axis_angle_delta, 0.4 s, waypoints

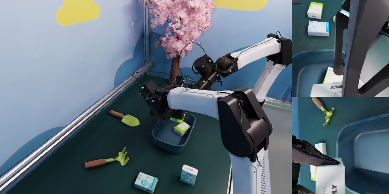R 298 -34 183, 43 64 -63, -3 -69 -72, 51. L 309 -4 179, -18 -84 -51, -98 12 15, 46. Camera 157 611 651, 38 -74 -56, -89 -46 0

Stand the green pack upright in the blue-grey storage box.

right position: 1.2 1.7 -0.1; rotation: 0.40 -0.90 -0.19 1.5; gripper: 5.0
left position: 0.1 0.0 -0.1; rotation: 0.89 -0.25 0.39 0.2; gripper: 4.2
